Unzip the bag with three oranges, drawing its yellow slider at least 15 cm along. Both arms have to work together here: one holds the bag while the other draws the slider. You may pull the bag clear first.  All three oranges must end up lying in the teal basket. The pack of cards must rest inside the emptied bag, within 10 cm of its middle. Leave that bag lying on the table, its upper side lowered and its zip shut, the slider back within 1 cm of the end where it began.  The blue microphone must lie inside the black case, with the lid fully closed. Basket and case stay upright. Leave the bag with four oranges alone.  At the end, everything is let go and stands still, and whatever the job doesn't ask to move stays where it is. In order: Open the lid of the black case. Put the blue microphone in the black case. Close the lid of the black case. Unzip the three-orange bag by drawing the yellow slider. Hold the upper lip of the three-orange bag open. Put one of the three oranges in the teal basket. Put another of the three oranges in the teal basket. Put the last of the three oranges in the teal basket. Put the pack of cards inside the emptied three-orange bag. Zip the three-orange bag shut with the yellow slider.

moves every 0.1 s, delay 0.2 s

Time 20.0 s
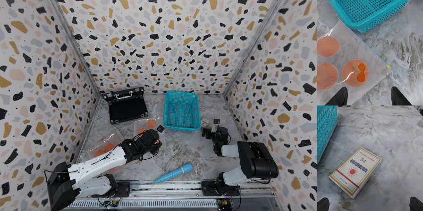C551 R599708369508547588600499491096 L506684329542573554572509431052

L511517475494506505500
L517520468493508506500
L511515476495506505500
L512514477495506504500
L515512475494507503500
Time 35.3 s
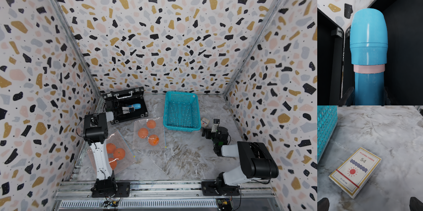C551 R599708369508547588600499491096 L446712418550551570513576436033

L501505497
L501505497
R496499485497498500500 L502505497498499499516
R493499471493495500500 L501505497498499499516
R490499459490494500500 L501504497498499500513
R483503457488493500482 L503490491
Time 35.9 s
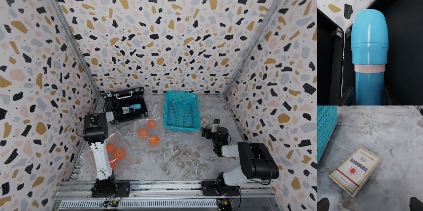C551 R599707367508548588600499492096 L447713417551551570514575435047

R476512455484493501482 L505476485
R472519454481493501490 L506464481
R469520456480494500486 L504458482501497499500
R469520457481497500486 L502454488504494497500
R471519460481499500493 L502458491505492495500
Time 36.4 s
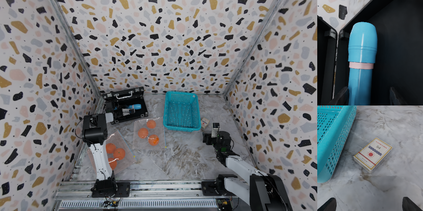C551 R589701354497553585600499504073 L448710411551553567515572432048

R472514465484502500488 L502465493506489493500
R473507471486504499488 L502466496507486492500
R473500477489505499493 L501465498508485492500
R474496481491507499489 L500459500510484491500
R474496483492509499489 L499455501511483491500
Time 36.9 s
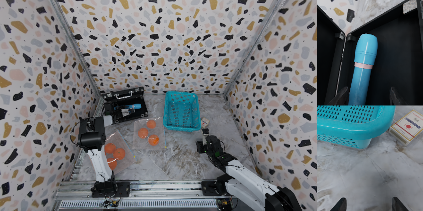C551 R571705341489567573599501514055 L450706405549550571530567432048

R474496484493509499494 L498454501512482491500
R473495486494509499489 L498453500512482490500
R472493488495509499489 L497452499511481490500
R472492490496509499494 L496452498511481490500
R471492491497509499491 L496450498511481490495
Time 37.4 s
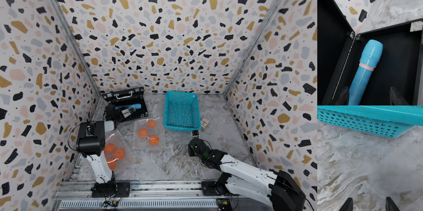C551 R555704334489574566599502514034 L451700401542542580550563440048

R471492491497509499491 L495450498511481489495
R470493491497509499495 L495451498510481489500
R470493492497508499500 L494451498510481489500
R469494492498508499500 L493450498510481488500
R470494492498508499500 L493451497510481488500
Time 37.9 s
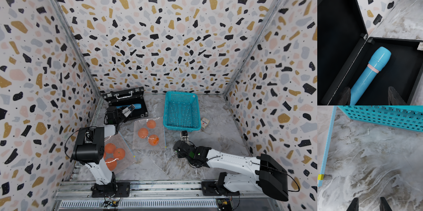C551 R538702330490578562599504510026 L453691398532535588568556452044

R469495492498508498500 L491451499509481488495
R469496493498508498500 L491451500508480488495
R470496493499507498500 L490452501508480488500
R485498495500506497500 L488450504507478486500
R499499498501505496500 L486445508506476484500
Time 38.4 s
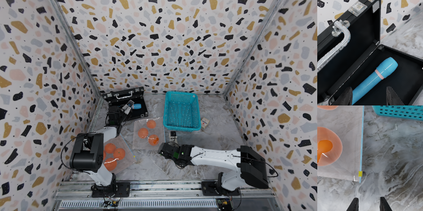C551 R520700327490580559600508506026 L453681396521529593582546467039

R509499501501504495500 L483439517506475483495
R510499502502503495500 L481435523507474482495
R508498502502503495500 L478441529506474483494
R507498503502502496500 L476453532503474483500
R506498502502502496500 L479472526500479487500
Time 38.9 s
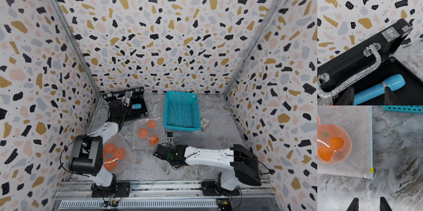C551 R519700326492581558600508503026 L451664404505524597595528489034

R504499501501501497500 L479486527498480488500
R502499501 L479490530498481489500
R501500500 L479485534499481489500
L483484522501485493500
L484488516501486494500
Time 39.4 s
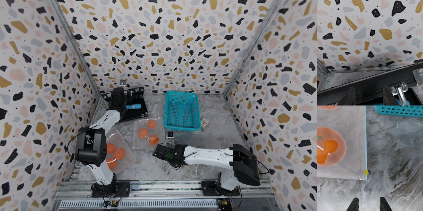C551 R520700326496580559600504501026 L446661418490529595599512507032

L485491514501488496500
L485491517502488496500
L487492515502489497500
L487490511502490498500
L487486509503490499500
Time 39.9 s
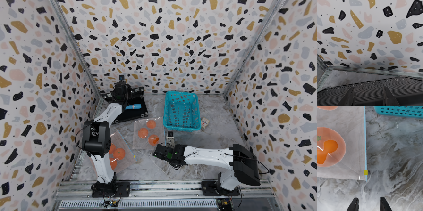C551 R520700326496580559600504501026 L444663425484534593599504516032

L487486508503491500500
L487487508503491500500
L488488508503492500500
L487489507503492500500
L488489504502492500500
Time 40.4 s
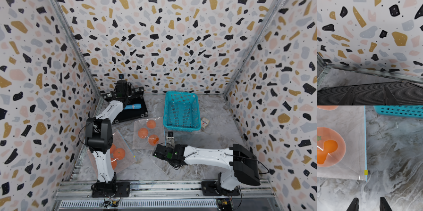C551 R520700326496580559600504501026 L443664429481535592598501520032

L488489502502493501500
L489489501502493502500
L489489500502494502500
L489489500503494502500
L489489500503494502500
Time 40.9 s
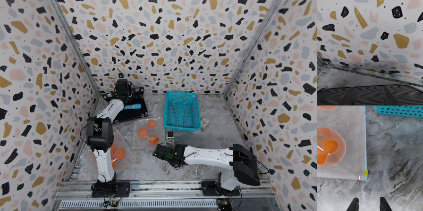C551 R520700326496580559600504501026 L443664430480535591598500522032

L491489500503495502500
L493489501503496502500
L495491501502498501500
L498494500
L499497500
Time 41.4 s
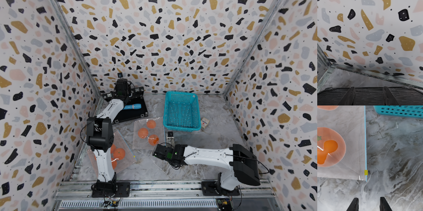C551 R520700326496580559600504501026 L441662430474534591596501527032

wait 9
L502506497
L503513495
L505522486499501499500
L508527477497501499500
L511533467493501498500
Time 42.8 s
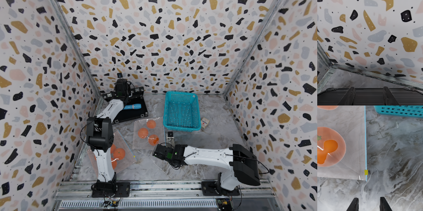C551 R520700326496580559600504501026 L440664430474532591596501527032

L513540462489500498500
L510537469489500498500
L509541469488499498500
L510545467488499497500
L511551462486499497500
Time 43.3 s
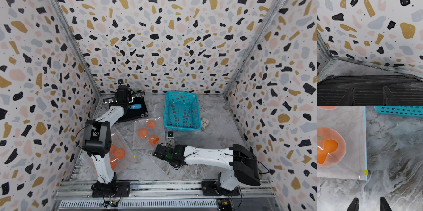C551 R520700326496580559600504501026 L442669420475535590596501526032

R498505504 L511555463485499496500
R496510508 L510553465486498497500
R495515512500499500500 L509549466487498497500
R496515510 L507532474491498498500
R498517512 L505528478493499498500
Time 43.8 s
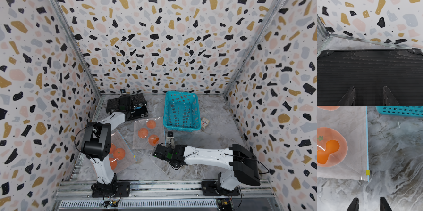C551 R519701327494580560600506502026 L446688409477550584597501526032

R497517512 L505525481494499498500
R497517513 L505528481494499498500
R498517512 L506526483494499498500
R498512509 L506520487496499498500
R498512509 L506520489496500498500
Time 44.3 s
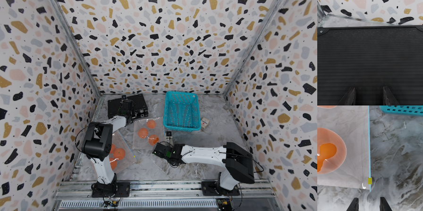C551 R518706330495580559600505502026 L446697403477556579596502527032

R499512510 L505522490495500498500
R500514510 L506523490495500499500
R501514509 L506525491495500499500
R500513508 L506527490494500499500
R500512508 L506527490494500499500
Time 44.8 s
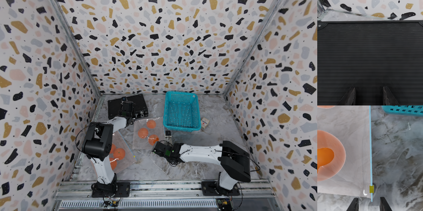C551 R517709333494580559600506502026 L447700402477557579596501528032

R500512509 L505526490494500499500
R501511507 L505523491495501499500
R501509506 L505520491495501499500
R502507504 L505518491496501499500
R502507504 L505516492496501499500
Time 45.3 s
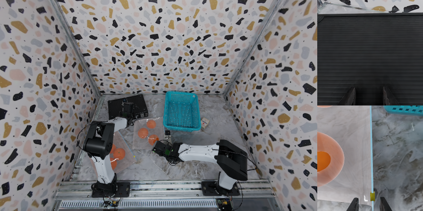C551 R517711334494580559600506502026 L447703401477560577596501528032

R502507504 L505516492496500499500
R502507504 L505516492496500499500
R502506503 L504515492496501499500
R501503501 L503512494497501500500
L503512494496501500500
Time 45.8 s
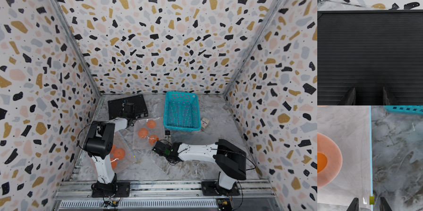C551 R517712335495581559600505502026 L447704401477560577596500528032

L502511494495500500500
L502511493495500500500
L502511494495501500500
L501511494495501500500
L501510494496501500500
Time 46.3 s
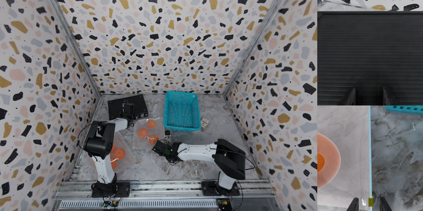C551 R517713335495581559600504502026 L447704401477559577596500529032

L501509495496501500500
L501509495496501500500
L501509495496501500500
L501509495496501500500
L501509495496501500500
L501509495496501500500
L501509495496501500500
L501509495496501500500
L501509495496501500500
L501509495496501500500
R501503502 L501509495496501500500
R501506503 L501509495496501500500
R501506503 L501509495496501500500
R501504502 L501509495496501500500
R500502501 L501509495496501500500
L501509495496501500500
R500501501501499500474 L501509495496501500500
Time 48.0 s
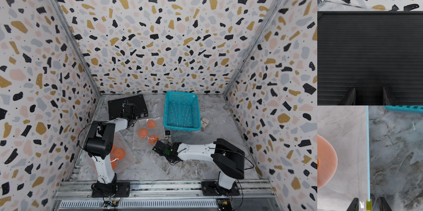C551 R518714336495581559600504502026 L447704401477559577596500529032

R500501501500499500474 L501509495496501500500
R500501501500499500491 L501509495496501500500
R500500500500499500496 L501509495496501500500
R500500500500500500496 L501509495496501500500
R500500500500500500495 L501509495496501500500
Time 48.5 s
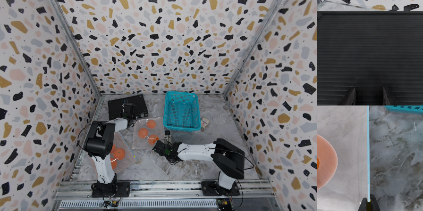C551 R518714336495580559600504503005 L447704401477559577596500529032

R508499494500495500496 L502494492496501500500
R515499488500490500495 L503480488496501500500
R519499485500488500495 L504474487496501500500
R521499479499486499496 L504465486497506500500
R521499476499485499495 L503455490500511500500
